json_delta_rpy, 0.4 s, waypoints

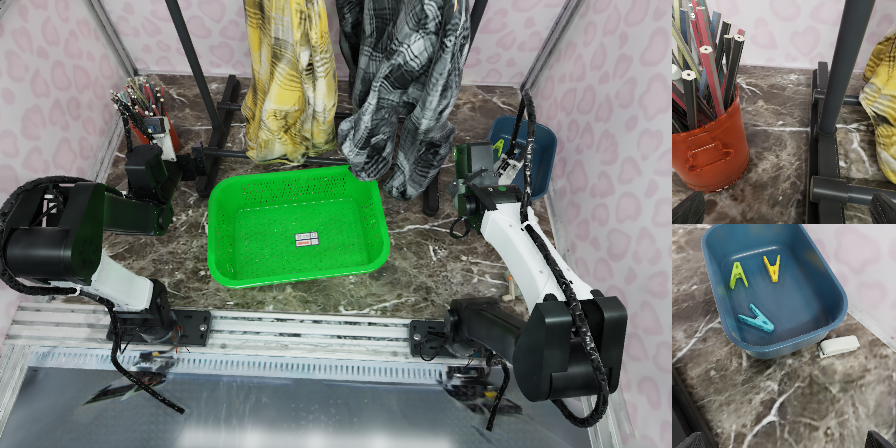R 272 -362 147, 53 -47 -71, -66 -76 1, 94. L 386 323 121, 95 7 -30, 8 -100 3, 94. Camera -188 -47 857, 47 0 -88, 4 -100 2

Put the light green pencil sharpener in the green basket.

{"right": {"position": {"x": -45.3, "y": -17.3, "z": 5.4}, "rotation": {"roll": 6.2, "pitch": 8.8, "yaw": -19.4}}}
